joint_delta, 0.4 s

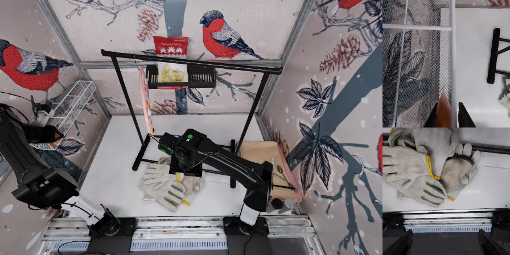R joints 61 98 105 -92 4 65, 162 -34 240, 8 6 -99, -8 -99 -7, 81. L joints 47 99 123 -92 24 42, 286 510 340, 53 -1 -85, -1 -100 1, 23. Camera -128 -58 873, 65 0 -76, -1 -100 -1

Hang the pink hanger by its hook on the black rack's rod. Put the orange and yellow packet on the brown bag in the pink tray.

R500506501492501498502 L497489500502501486499
